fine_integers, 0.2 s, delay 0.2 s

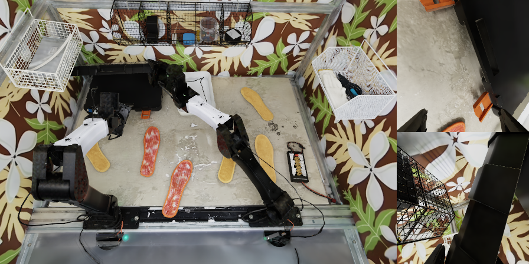R 578 189 220, 73 69 2, -28 31 -91, 40. L 391 306 99, 61 7 -79, 76 -34 56, 78. Camera -147 8 871, 52 -3 -85, -2 -100 2
57802,18891,22023,-12687,9101,-3010,3980,39077,30641,9894,21921,15767,8160,7798

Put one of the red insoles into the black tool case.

57803,18891,22023,-12686,9102,-3010,3628,35845,26864,9905,25274,11340,6323,7773
